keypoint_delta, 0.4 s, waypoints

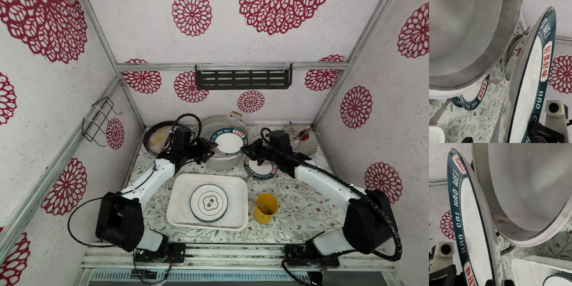R 117 630 492, -70 45 55, 35 89 -29, 5. L -19 627 495, 73 46 50, 35 -89 31, 41. Camera 857, -2 76 64, 100 2 0

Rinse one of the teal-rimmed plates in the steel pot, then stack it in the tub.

R500499499501503498498495501 L500500501497505499502495503
